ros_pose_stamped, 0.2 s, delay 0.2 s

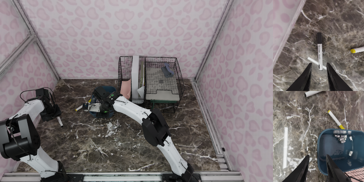R 349 153 109, 20 48 -86, 97 0 23, 38. L 348 440 69, 25 16 -96, 56 -83 0, 38. Camera -127 -62 879, 65 -1 -76, -1 -100 1
right_pose: {position: {x: 0.3485, y: 0.1530, z: 0.1085}, orientation: {x: -0.661, y: -0.700, z: -0.252, w: 0.094}}
right_gripper: {position: 0.0383}
left_pose: {position: {x: 0.3478, y: 0.4401, z: 0.0687}, orientation: {x: -0.946, y: -0.287, z: -0.143, w: 0.042}}
left_gripper: {position: 0.0376}

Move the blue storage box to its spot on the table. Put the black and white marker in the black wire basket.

right_pose: {position: {x: 0.3500, y: 0.1452, z: 0.0985}, orientation: {x: -0.667, y: -0.702, z: -0.237, w: 0.079}}
right_gripper: {position: 0.0375}
left_pose: {position: {x: 0.3478, y: 0.4401, z: 0.0689}, orientation: {x: -0.946, y: -0.287, z: -0.143, w: 0.042}}
left_gripper: {position: 0.0365}
